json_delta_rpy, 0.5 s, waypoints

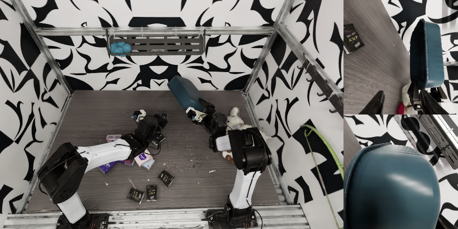R 488 -194 164, 90 43 0, 25 -52 82, 65. L 399 -22 166, 83 -40 -39, 22 -40 89, 48. Camera -117 -31 879, 61 -4 -79, -4 -100 2

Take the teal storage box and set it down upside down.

{"right": {"position": {"x": 3.5, "y": 1.9, "z": -12.3}, "rotation": {"roll": -33.9, "pitch": -11.4, "yaw": 4.1}, "grip": 0.29}, "left": {"position": {"x": -68.0, "y": 51.4, "z": -44.1}, "rotation": {"roll": 21.7, "pitch": 13.6, "yaw": 3.6}, "grip": 0.80}}
